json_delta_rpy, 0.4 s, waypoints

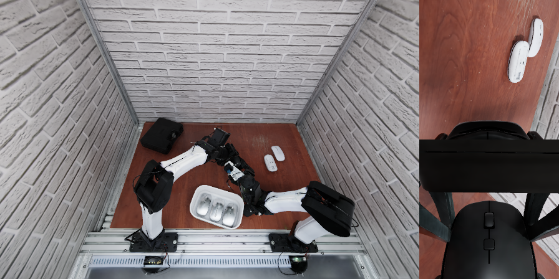R 321 -76 149, 97 13 -19, 23 -68 70, 60. L 357 -50 163, 29 -62 -72, 23 -69 69, 59. Camera -111 83 882, 63 -2 -78, 0 -100 2

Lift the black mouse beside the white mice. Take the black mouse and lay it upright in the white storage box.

{"right": {"position": {"x": -0.1, "y": 0.2, "z": -0.2}, "rotation": {"roll": 0.1, "pitch": 0.0, "yaw": 0.1}, "grip": 0.88}, "left": {"position": {"x": 0.0, "y": 0.0, "z": 1.0}, "grip": 0.49}}
